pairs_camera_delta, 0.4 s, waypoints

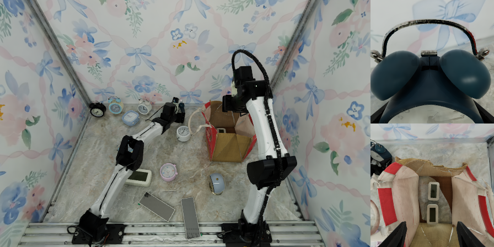R 208 -68 797, -2 15 99, 100 3 2, 65. L -51 -72 1151, 29 -33 90, 94 27 -21, 88. Camera 877, 1 -63 -78

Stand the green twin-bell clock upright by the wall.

R: rotation rx=+0.1 ry=-0.6 rz=-0.3 grip=-1 | L: position x=-2 y=-1 z=+6 rotation rx=+1.4 ry=+0.3 rz=-1.1 grip=-15
